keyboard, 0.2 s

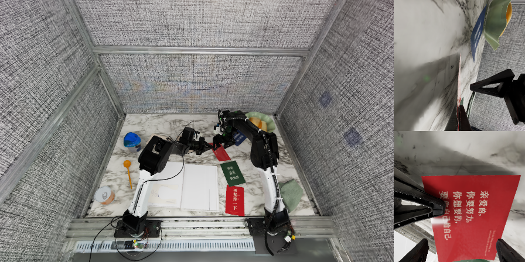R 153 817 556, -28 95 -15, 88 32 36, 76. L 102 836 574, 91 37 17, 35 -93 14, 1. Camera 868, 1 77 64, 100 -2 0

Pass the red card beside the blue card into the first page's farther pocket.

R> d7 r24 s2 e2 j3 L> a4 r13 s1 x1
